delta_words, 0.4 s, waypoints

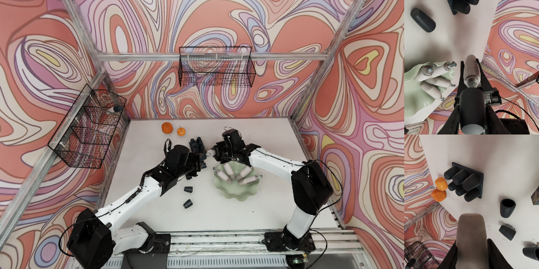R 53 755 502, -55 69 47, 19 65 -73, 32. L -8 688 422, 57 52 64, -7 -75 66, 31. Camera 896, 0 78 63, 100 1 0

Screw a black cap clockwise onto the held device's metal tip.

R right 0 tipaway 0 close 32 L right 6 down 3 away 5 tipnear 1 close 7
